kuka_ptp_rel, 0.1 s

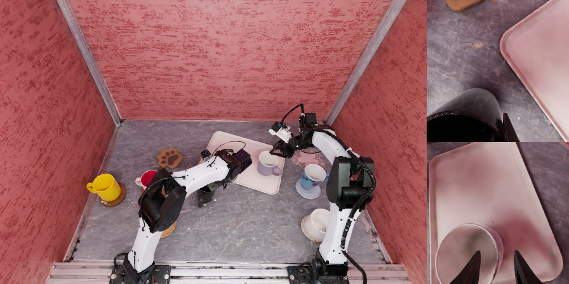R joints -2 121 99 -49 -38 -48, 476 -215 108, 28 59 -76, 82 -55 -13, 39. L joints -47 119 96 -64 -29 -80, 338 62 82, 38 30 -87, 57 -82 -3, 11. Camera -119 62 883, 63 0 -77, 0 -100 1

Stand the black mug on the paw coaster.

R: PTP_REL {A1 2.98, A2 0.30, A3 2.04, A4 -1.69, A5 6.85, A6 11.49}
R: GRIP(40.3)
L: PTP_REL {A1 1.23, A2 -0.74, A3 2.03, A4 0.38, A5 1.34, A6 5.60}
L: GRIP(0.0)
